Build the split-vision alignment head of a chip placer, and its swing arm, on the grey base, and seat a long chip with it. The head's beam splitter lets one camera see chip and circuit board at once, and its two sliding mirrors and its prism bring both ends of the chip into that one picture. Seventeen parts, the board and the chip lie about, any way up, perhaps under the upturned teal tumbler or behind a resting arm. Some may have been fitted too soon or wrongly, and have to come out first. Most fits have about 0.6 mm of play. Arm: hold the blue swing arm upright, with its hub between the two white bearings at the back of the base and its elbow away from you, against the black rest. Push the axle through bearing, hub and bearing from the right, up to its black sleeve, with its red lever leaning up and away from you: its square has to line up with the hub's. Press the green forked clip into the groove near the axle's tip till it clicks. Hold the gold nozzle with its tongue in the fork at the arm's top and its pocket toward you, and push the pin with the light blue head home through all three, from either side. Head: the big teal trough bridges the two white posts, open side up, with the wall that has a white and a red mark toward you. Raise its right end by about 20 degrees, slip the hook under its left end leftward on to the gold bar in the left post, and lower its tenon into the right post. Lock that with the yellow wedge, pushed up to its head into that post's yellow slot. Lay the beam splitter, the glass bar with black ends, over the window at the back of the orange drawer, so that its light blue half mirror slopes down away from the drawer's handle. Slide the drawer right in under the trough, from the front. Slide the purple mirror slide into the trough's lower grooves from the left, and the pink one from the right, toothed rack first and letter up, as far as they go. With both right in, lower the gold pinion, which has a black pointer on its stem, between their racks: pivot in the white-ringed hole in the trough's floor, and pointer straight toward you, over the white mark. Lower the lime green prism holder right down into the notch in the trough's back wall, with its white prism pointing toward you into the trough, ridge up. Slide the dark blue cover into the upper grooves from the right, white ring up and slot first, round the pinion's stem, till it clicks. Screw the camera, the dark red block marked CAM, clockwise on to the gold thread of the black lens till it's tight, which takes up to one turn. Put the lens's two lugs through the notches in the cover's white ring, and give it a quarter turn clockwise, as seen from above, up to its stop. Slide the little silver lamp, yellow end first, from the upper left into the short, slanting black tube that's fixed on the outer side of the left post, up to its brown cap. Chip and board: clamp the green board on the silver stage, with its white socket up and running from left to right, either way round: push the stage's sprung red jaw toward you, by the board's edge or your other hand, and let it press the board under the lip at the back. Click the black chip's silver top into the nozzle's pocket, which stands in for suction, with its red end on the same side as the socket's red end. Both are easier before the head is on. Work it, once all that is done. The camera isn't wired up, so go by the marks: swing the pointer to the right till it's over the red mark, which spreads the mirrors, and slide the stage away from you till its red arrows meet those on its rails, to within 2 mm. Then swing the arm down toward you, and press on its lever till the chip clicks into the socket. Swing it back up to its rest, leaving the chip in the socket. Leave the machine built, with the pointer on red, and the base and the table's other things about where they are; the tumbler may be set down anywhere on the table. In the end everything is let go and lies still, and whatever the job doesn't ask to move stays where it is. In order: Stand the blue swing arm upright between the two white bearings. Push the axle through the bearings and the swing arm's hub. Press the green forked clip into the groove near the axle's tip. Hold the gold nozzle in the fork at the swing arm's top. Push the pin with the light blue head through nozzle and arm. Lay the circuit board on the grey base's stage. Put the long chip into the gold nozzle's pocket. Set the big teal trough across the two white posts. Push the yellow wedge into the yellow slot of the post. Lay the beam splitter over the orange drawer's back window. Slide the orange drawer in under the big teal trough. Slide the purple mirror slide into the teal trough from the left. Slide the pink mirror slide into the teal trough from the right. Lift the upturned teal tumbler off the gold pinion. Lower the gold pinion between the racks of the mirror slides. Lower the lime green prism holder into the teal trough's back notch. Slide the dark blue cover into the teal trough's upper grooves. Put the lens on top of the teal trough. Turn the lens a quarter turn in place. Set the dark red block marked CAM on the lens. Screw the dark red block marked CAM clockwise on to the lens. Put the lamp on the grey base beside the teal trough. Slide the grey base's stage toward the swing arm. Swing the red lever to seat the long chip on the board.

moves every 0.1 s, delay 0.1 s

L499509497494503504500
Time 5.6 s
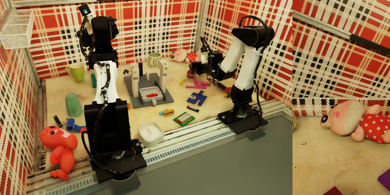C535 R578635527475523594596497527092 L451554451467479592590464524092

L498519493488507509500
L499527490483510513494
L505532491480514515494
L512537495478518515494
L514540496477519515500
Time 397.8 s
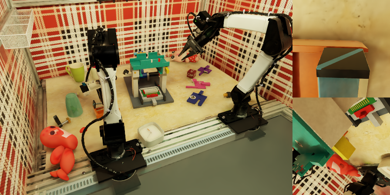C535 R542602476425565486562560449017 L447651451480597489453501589030

L507495504504503495500
L507495504503502496500
L506495504503501497500
L506495504503501497500
L504495504503501498500
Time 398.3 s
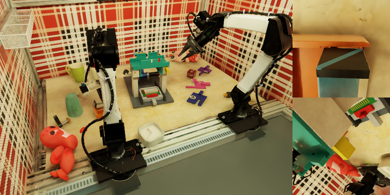C535 R542602476425565486562560449017 L448651451483598490455502589030

L502495503
L501497502
L500499501
L500500501
hold
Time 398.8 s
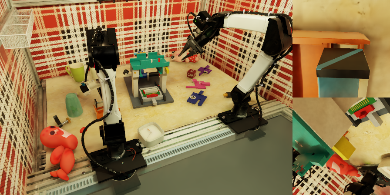C535 R542602476425565486562560449017 L449649452485599492455500590030

hold
L500501501
L501502502
L501502502
L500503501
L500504501
L500505501
L501506500
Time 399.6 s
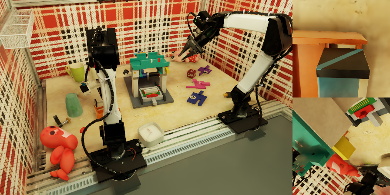C535 R542602476425565486562560449017 L449649452485599493455499590030

L501507499
L501507498
L501507498
L501506498
L500507497498501498500
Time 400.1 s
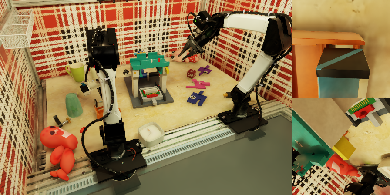C535 R542602476425565486562560449017 L449650453484599494456498590030

L499507496499501496500
L499507496501501494500
L499507497502501492500
L498505498503501492500
L498503499504501492500
L499501500503501494500
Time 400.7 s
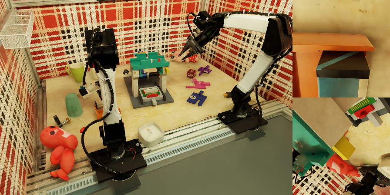C535 R542602476425565486562560449017 L448652452491599495456501590030

L499500500503501495500
L500498500502501497500
hold
L500498500
L500498499
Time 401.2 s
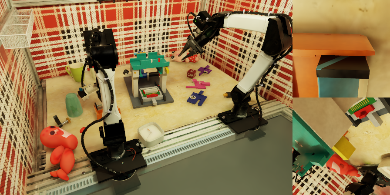C535 R542602476425565486562560449017 L448653452495600497457501590030

L499498499
L499498499
L499498500
hold
hold
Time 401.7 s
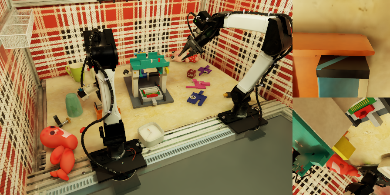C535 R542602476425565486562560449017 L448653452496600498457500590030

hold
L501500501
L501500502500501500500
L501501502
L501501502
L501502502
L501503502
L501504502
L501505502
L501505501
L502506500
L502507499
L502507499
L502506500
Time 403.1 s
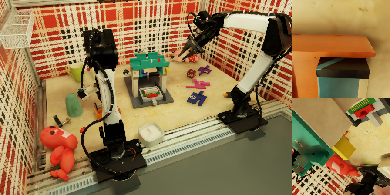C535 R542602476425565486562560449017 L448653452496600498457500590030

L502505500
L502506501
L502506501
L501507501
L501508501
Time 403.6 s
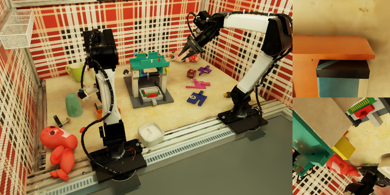C535 R542602476425565486562560449017 L448654452496600499457499590030

L501508501
L502509500
L502509500
L502510500
L501509500
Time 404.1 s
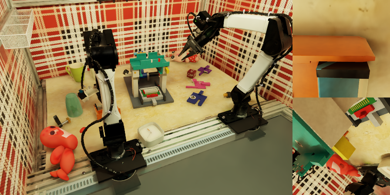C535 R542602476425565486562560449017 L448655452496600500457499590030

L501508500
L502508500
L501508500
L501508500
L502507500
L502506499
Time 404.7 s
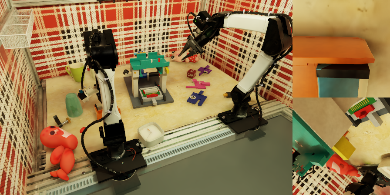C535 R542602476425565486562560449017 L448656452496600499457499590030

L501503500
hold
hold
L500501499499500500514
L500501499499500500513
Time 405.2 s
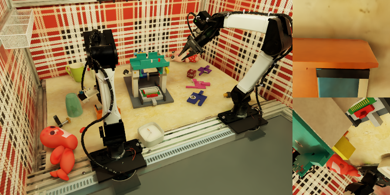C535 R542602476425565486562560449017 L448657452496600499457500590031

L500501499499500500508
hold
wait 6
L500485500
L501472499
L502468498502507503500
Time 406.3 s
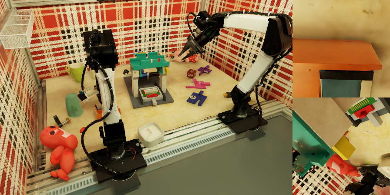C535 R542602476425565486562560449017 L448655451497600496457502590042

L504468495503515506500
L505472490504521508500
L505477487503524509500
L504484483502525509500
L504486483502526509500
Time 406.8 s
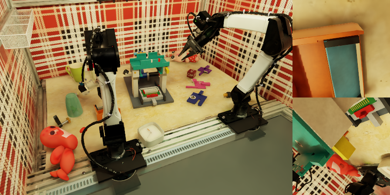C535 R542602476425565486562560449017 L450647450491600502475496597042

L503487484503526510500
L503487487504527510500
L503489488505527511500
L503490489506527511500
L503492490506527511500
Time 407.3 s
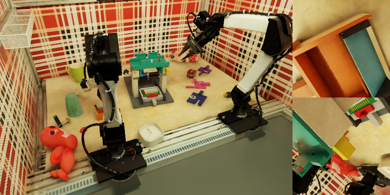C535 R542602476425565486562560449017 L453644442483598507507494600042

L503492491506526510500
L503494492506526510505
L503495492506527511505
L503497492507527511505
L504497492507527511500
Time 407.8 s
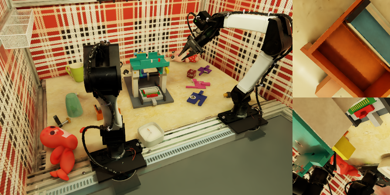C535 R542602476425565486562560449017 L456643435478596517539493592046

L503499493507527511500
L504499495507527511500
L504501496507527510500
L504502496507526510500
L502500501506519508500
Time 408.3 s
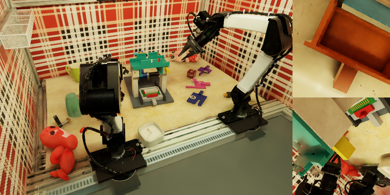C535 R542602476425565486562560449017 L458644429476593528567495574047

L502501502506518507500
L502501504507517507500
L503502502507517507500
L502498505507513505500
L502498506507512504500
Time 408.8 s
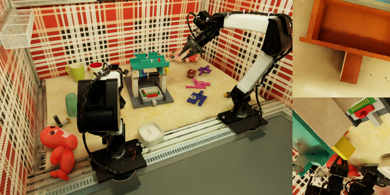C535 R542602476425565486562560449017 L459647426477591535581498558047

L502499505507512504500
L504502503507514504500
L504501503506514504500
L503498506507510503500
L502496509506506501500
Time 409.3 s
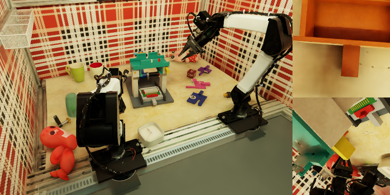C535 R542602476425565486562560449017 L460647424478588542589502545047

L502498509505504500500
L502497509505503500500
L502497509505502500500
L501497509506501499500
L501497508505501499500
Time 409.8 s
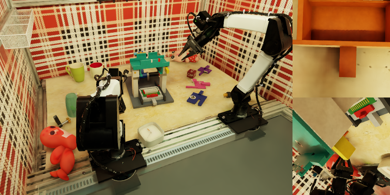C535 R542602476425565486562560449017 L460647424478588542590502543047

L501497506504501499500
L501497504
L500498502
hold
hold
